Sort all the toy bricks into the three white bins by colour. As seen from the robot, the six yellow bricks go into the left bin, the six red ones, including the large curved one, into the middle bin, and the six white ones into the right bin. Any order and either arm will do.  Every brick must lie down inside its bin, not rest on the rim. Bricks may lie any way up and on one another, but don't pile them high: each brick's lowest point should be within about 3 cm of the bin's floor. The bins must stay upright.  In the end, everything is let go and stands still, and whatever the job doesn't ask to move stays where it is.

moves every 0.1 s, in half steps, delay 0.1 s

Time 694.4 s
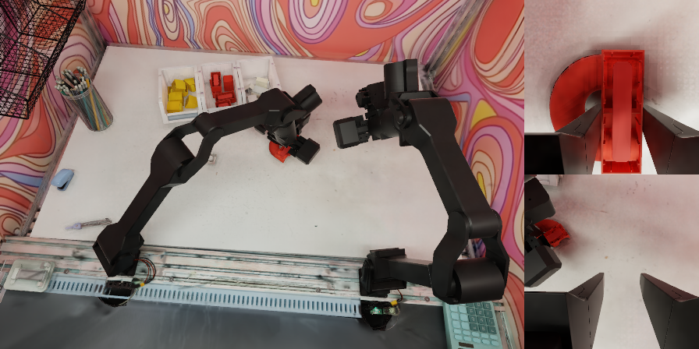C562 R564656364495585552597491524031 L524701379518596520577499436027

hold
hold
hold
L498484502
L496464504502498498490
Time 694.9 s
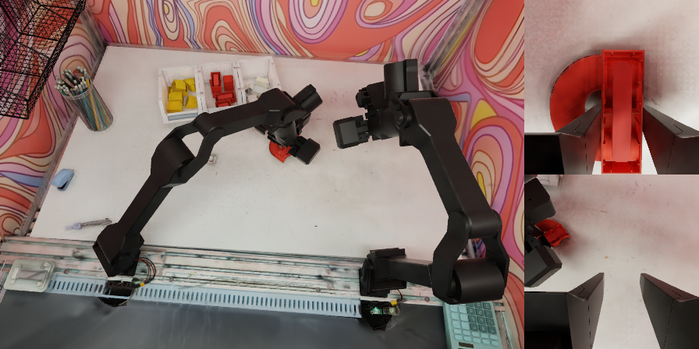C562 R564656364494585552597491524031 L524701379518596520577499436027

L476420532505486490490
L458382559509476481490
L430390588506462479490
L415420599504456480490
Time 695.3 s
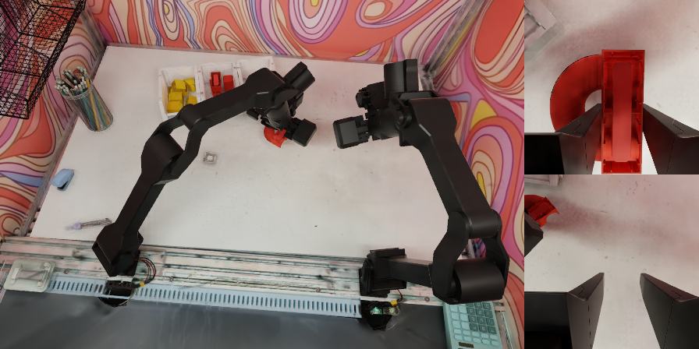C562 R564656364494585552597491524031 L518685387522594525584495445027

L403452600501452482490
L399468598501454484490
L391474593503454484490
L388474587503454482490
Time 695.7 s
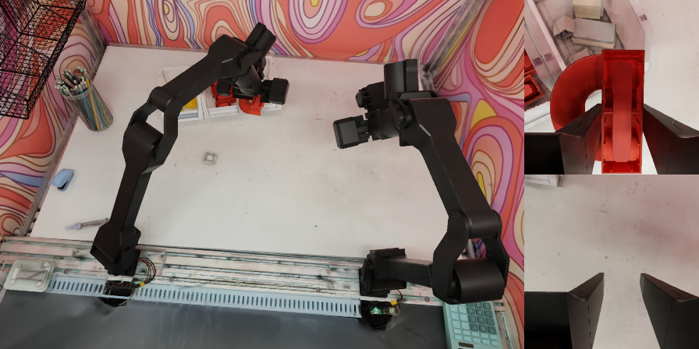C562 R564656364494585552597491524031 L498677406523591534596485475027

L393484574503458484490
L401496564503462486490
L441510537503476490490
L471514518502488494490
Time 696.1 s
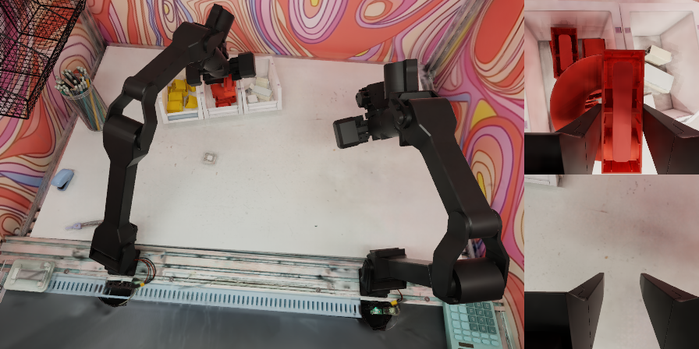C562 R564656364494585552597491524031 L478676420521589541597476503027

L496508504
hold
L500494502
L498494502
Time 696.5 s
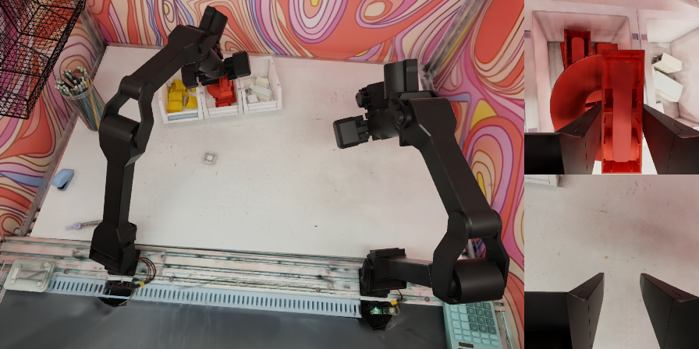C562 R564656364494585552597491524031 L476677421521588542596474506027

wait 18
L502524500
L500546500
L500546500
L500534502
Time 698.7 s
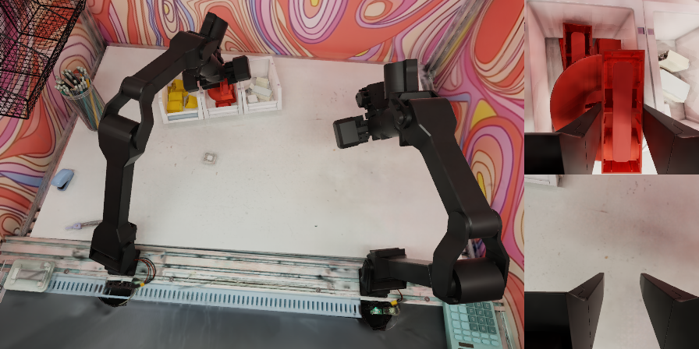C562 R564656364494585552597491524031 L476682421521588542596474506027

L500518502500500500514
L500508500500500500513
L502500500500500500512
hold
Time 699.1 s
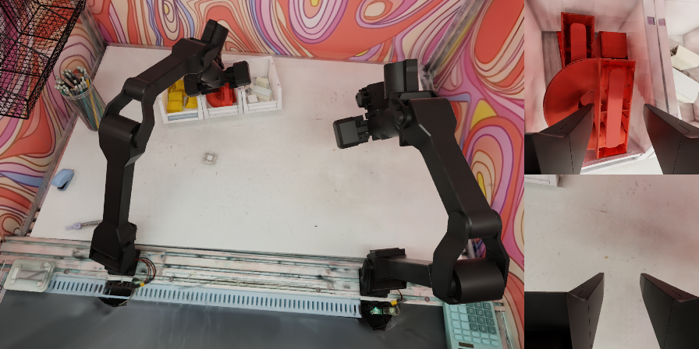C562 R564656364494585552597491524031 L476686421521588542596474506040

L500496502
hold
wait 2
R506494506502504500500 L500488494500502502500
R511488509506508502500 L501472488
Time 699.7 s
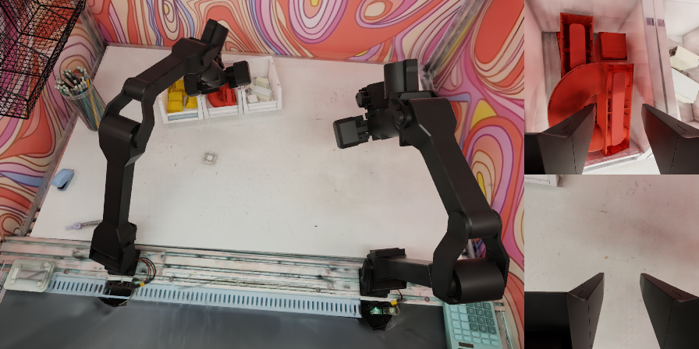C562 R564656365495585553597491524031 L476686421521588542596474506038

R534458527519522507540 L501476454496508506510
R553436540531532514540 L502486420493512513510
R565420541537538515540 L495506386491516517506
R567418535537538513519 L488518371491518519500
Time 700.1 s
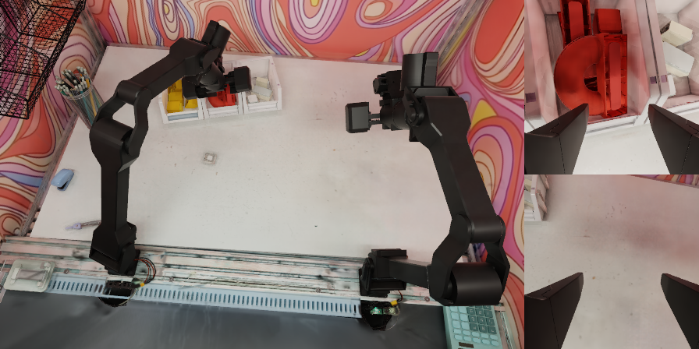C562 R571647371500576565600495507074 L476682410519591538598479500050

R546440523525524510505 L478528363489520519500
R527466510514514505500 L469530362489522519500
R510490503504506502500 L462534369491520519500
L458538373491520519500
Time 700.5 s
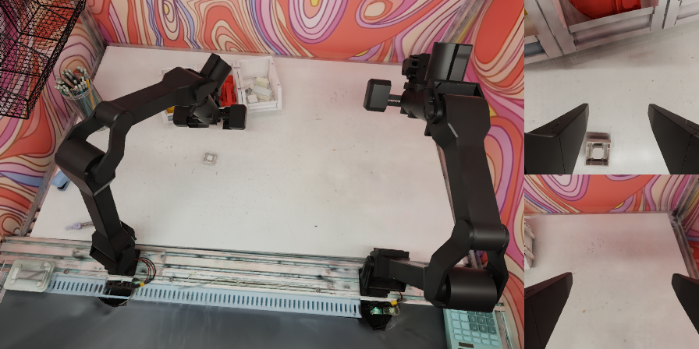C562 R579637375506566575600501491086 L472686386513594530599490489050

L469526414495514512500
L480516451497508508500
L491506485
L498502494
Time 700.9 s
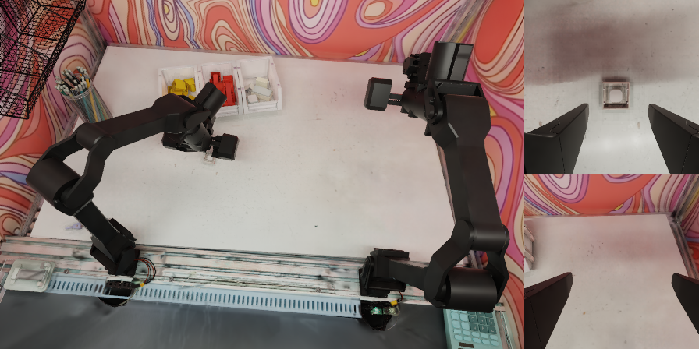C562 R580636375507565576600501490086 L466691367507596526598499479050

hold
hold
L500520504
L503540510
L503552510500498500500
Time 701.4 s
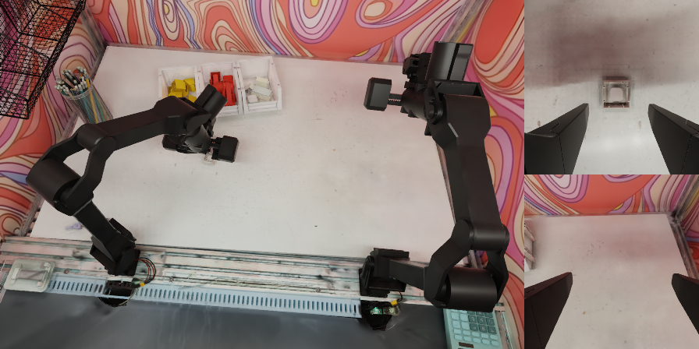C562 R580637375507565576600501490086 L466691367507596526598499478050

L501548512
L501538508
L500526504
L500514502500500500460
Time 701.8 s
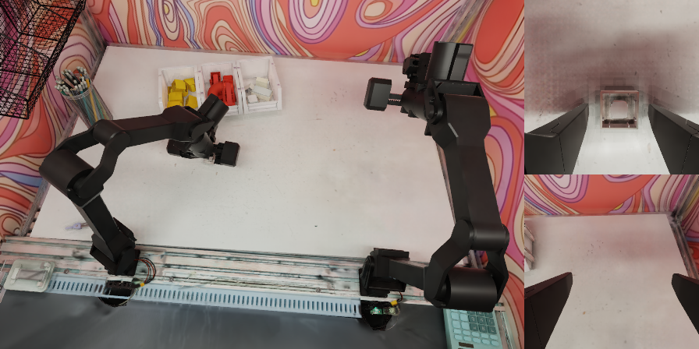C562 R580637375507565576600501490086 L466701369506596526598499479050

L500508500500500500460
L498504500500500500465
L500502498498500500473
L500502500498500500473
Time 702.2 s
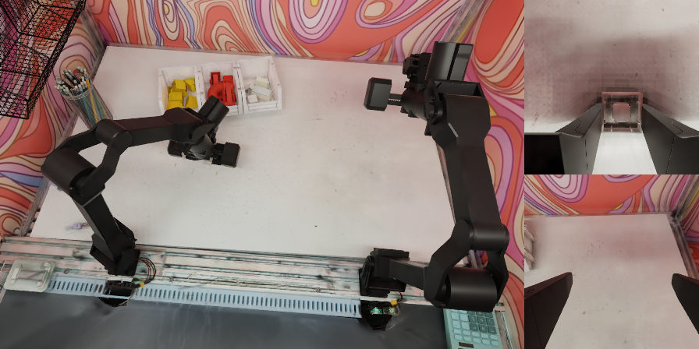C562 R580637375507565576600501490086 L466702370507596526598499479027

L500502500500500500473
hold
hold
hold
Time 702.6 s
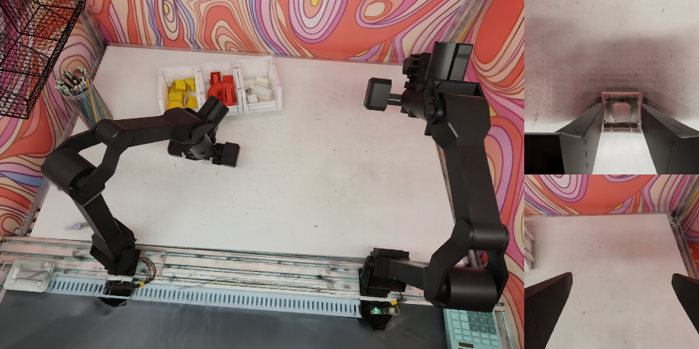C562 R580637375507565576600501490086 L466702370507596526598499479027

hold
L502482502
L502460506
L525412544510510501490
L546374581520518502490
